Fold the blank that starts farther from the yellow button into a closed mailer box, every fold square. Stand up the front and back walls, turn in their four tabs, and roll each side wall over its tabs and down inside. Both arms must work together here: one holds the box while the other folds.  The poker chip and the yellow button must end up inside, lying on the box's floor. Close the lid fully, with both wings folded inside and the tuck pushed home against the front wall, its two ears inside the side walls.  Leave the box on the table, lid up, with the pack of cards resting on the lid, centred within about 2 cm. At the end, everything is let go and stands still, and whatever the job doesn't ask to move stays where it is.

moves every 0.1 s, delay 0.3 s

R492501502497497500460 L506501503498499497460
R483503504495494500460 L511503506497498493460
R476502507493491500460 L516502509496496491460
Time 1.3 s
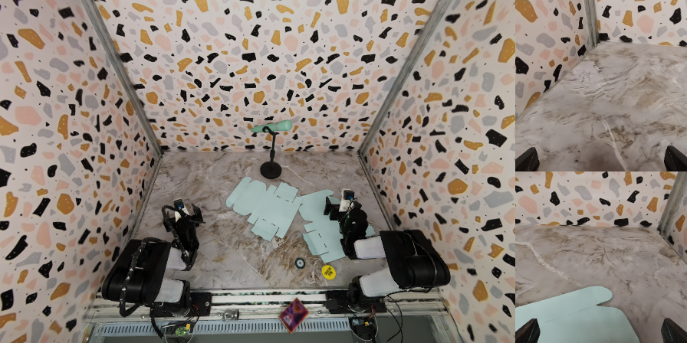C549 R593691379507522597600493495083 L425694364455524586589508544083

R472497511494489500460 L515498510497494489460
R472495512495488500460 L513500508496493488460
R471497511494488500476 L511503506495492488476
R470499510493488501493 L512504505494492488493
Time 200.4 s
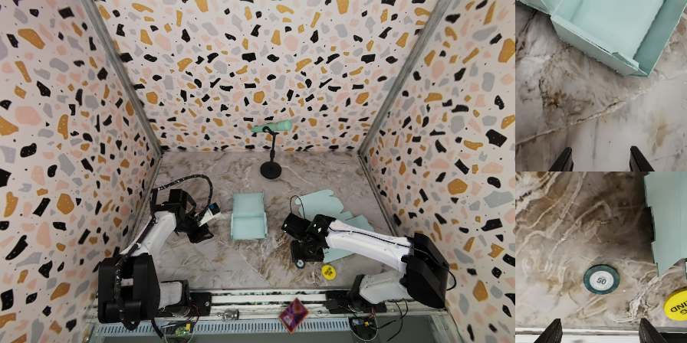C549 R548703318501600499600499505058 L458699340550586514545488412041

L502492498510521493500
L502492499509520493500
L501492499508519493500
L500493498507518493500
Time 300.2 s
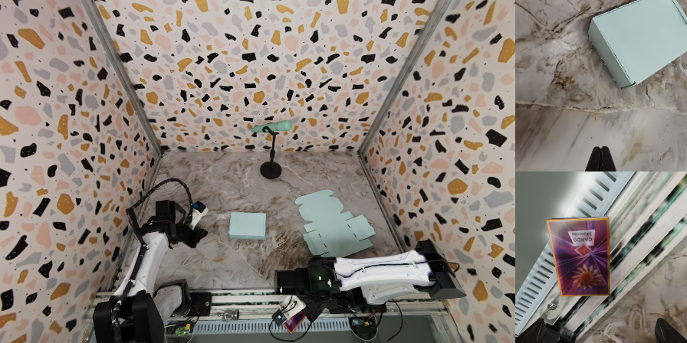C549 R539698282498600496437502578083 L456694337550579536581472448000

R481483490503499507500 L499502500
R481484492503500508500 L499502499
R480483492502499508500 L500502499
R480484492502499508500 L500502500
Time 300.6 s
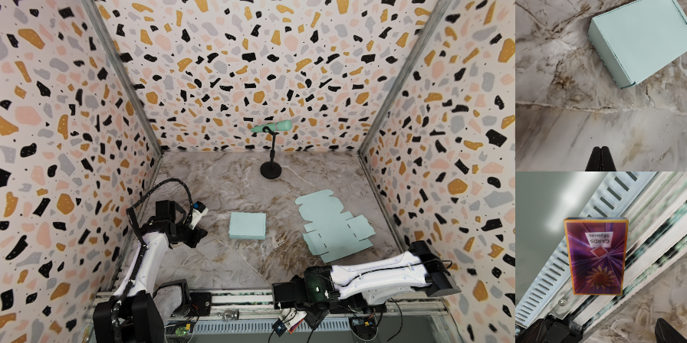C549 R541697278504600499435503576083 L456694337550579536581472448000

R480484492501499508500
R480485493501500509500
R480485496501500510500
R479485498501501511500
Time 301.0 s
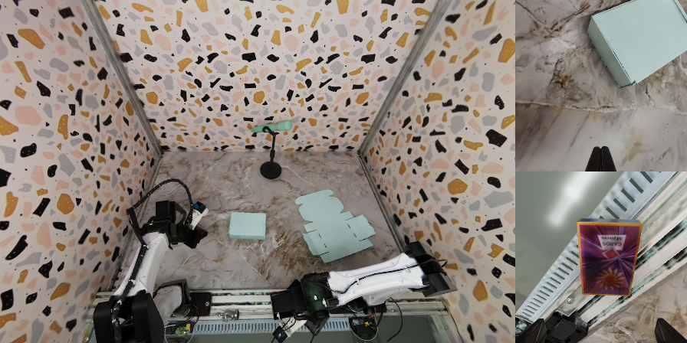C549 R541697276507600501433504574083 L456694337550579536581472448000

R478485499500501511500
R477485498500501512500
R477485498500501512500
R480487498500501510500
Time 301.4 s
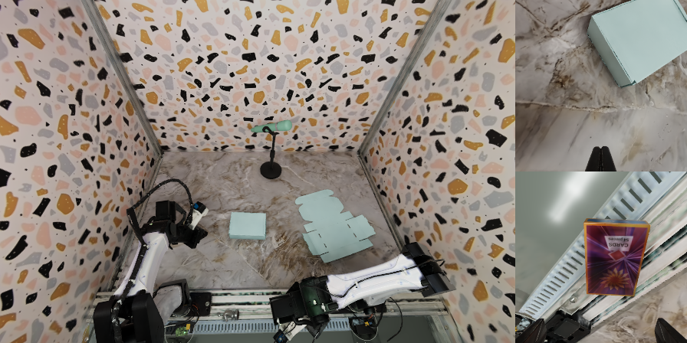C549 R541697275508600502433504574083 L456695337550579536581472448000

R486491499499500508500
R492494499499500506500
R496497500500500503500
R498498500
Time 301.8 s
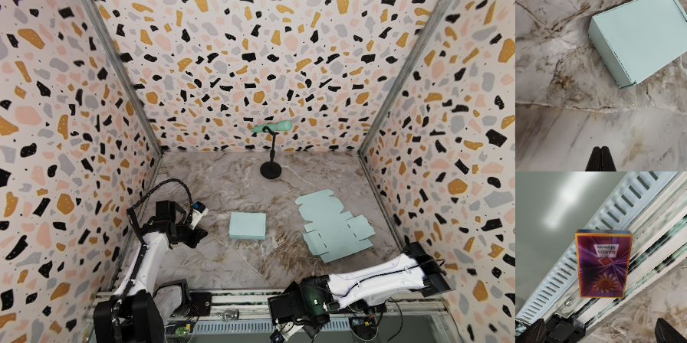C549 R537694275502600502433500575083 L456695337550579536581472448000

hold
hold
hold
hold
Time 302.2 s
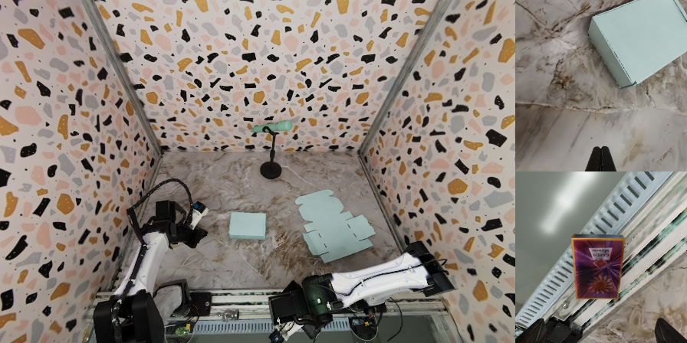C549 R536693275499600502434498575083 L456694337550579536581472448000

hold
R499513500
R497525501500501499500
R496537502
R498543503500502499500
R497546502
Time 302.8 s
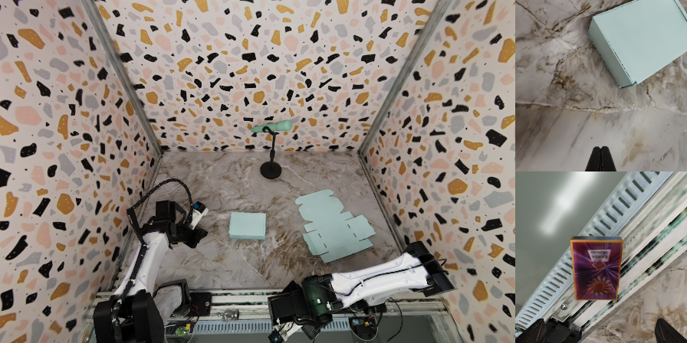C549 R535695275498600502434497575083 L456695337550579536581472448000

R496547502
R496536502
R497528502
R496521502
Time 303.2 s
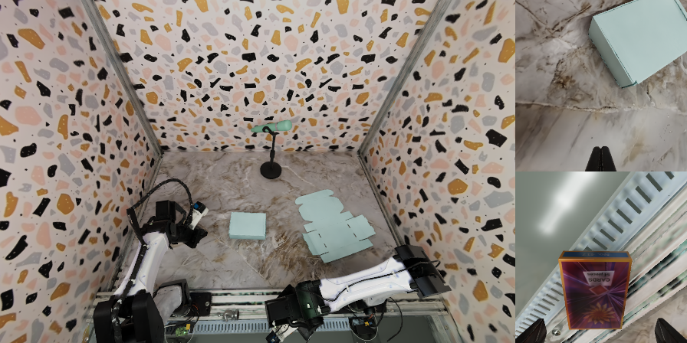C549 R535708275501600502434499575083 L456695337550579536581472448000

R499517502
R503513503
R504508503
R506507503
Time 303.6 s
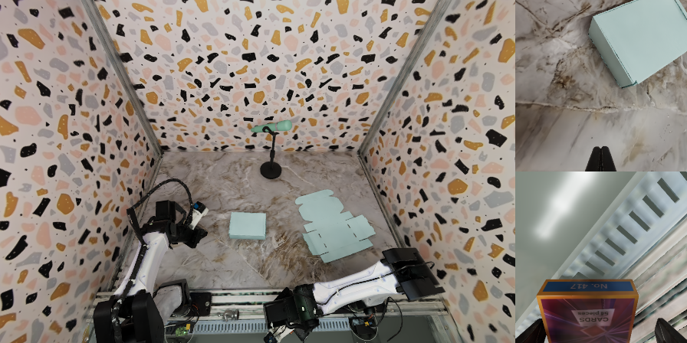C549 R533714274498600502434497575083 L456695337550579536581472448000

R507507504
R508507504
R507505503500501498470
R504503502500501498470
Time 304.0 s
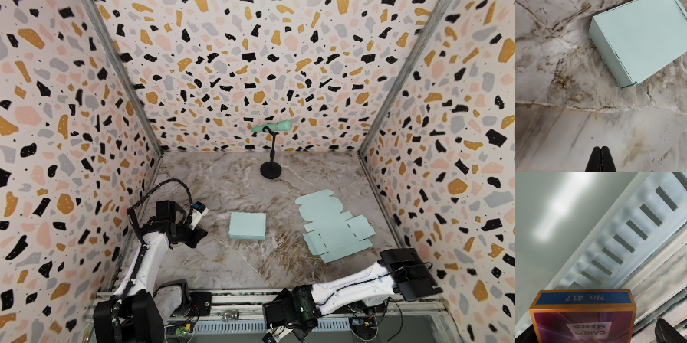C549 R533715274497600502434497575083 L456695337550579536581472448000

R503503502500500499484
R502502502500500499493
R502502502501500499493
R502502502501500499493
